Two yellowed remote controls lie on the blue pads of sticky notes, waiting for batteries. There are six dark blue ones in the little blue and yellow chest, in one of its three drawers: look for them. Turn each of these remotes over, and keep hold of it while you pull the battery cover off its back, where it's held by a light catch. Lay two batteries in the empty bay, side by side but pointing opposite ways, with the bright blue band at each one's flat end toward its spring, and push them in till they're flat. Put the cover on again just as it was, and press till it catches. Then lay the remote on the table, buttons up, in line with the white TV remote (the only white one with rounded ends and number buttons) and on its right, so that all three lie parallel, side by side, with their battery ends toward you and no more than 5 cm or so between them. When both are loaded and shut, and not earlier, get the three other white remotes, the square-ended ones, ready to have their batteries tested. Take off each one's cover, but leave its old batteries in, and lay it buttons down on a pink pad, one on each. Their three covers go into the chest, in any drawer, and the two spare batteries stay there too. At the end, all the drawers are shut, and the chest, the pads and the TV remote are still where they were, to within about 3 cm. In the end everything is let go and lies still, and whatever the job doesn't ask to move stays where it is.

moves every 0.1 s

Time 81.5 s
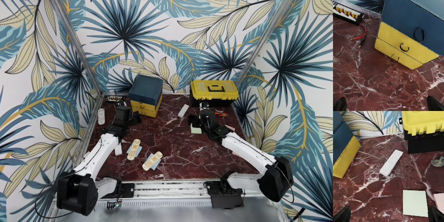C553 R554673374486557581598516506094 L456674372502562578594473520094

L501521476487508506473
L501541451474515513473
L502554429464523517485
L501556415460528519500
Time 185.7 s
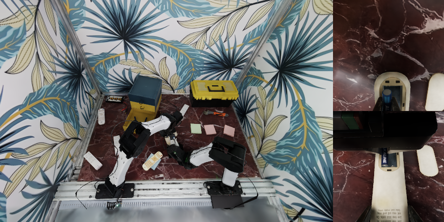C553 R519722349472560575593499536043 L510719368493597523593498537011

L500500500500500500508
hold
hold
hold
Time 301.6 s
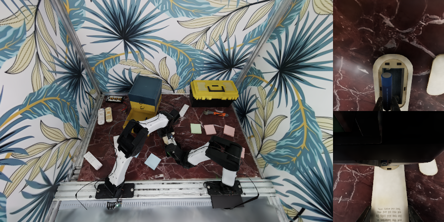C553 R515722351468558575592499540043 L508718364496599512592499540009

R500502498 L502502500
R500501499 L499503500
L498504499
L498504500
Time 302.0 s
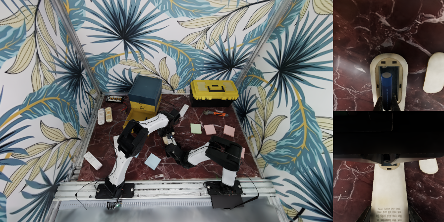C553 R515722351469559574592499540043 L509718364497599512592498539009

L498504500
L498504500
L498503500
L498503500
L498503499
L498503500
L498503500
L498503499
L498503499
L498502499
L498501499
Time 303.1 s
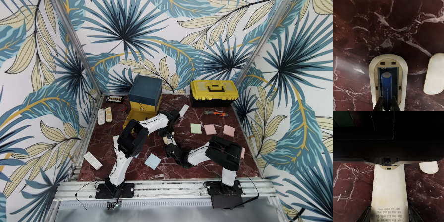C553 R515722351469559574592499540043 L509719364497599512592498539009

L498501499
L498500499
L498500499
L498500499
L498500499
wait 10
L499501501498501499500
L497501501496501498500
L499501500497501498500
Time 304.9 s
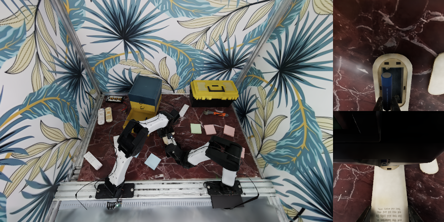C553 R515722351468559574592499540043 L507719364496599510592500539009

L501501501498501498500
L503500502
L503500502
L503500502
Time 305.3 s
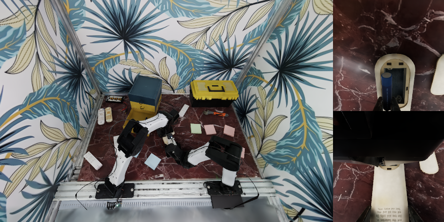C553 R515722351468559574592499540043 L507719364496600509592500538009

L503500502
L503500502
L503500502
L503500502
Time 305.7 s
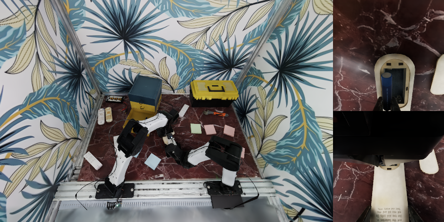C553 R515722351468559574592499540043 L507719364497600509592499538009

L503500502
L503500502
L502499502
L501499501
L501499501
L501499501
L501499501
L501499501
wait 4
L501499502
L501499503
L501499503
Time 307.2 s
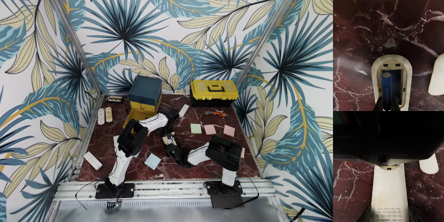C553 R515722351468559574592499540043 L508719364498600509592498538009

L500499502
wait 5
L498500500
L498500499
L498500499
L498500499
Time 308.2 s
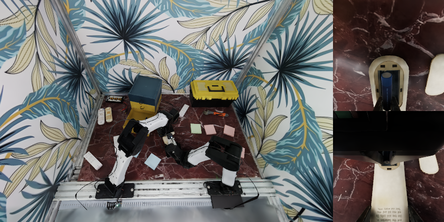C553 R515722351468559574592499540043 L508719365499600509592498538009

hold
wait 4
L500500500500497500500
L500500500500494500500
L500500500500495500514
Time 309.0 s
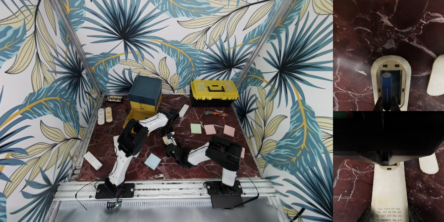C553 R515722351468559574592499540043 L508719364498600509592498539011

L500500500500496500508
L501500501500497500500
hold
hold
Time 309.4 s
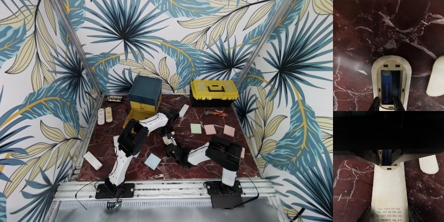C553 R515722351468559574592499540043 L508719364498600509591498541018

hold
hold
L498494497497501500500
L496488494494503500500
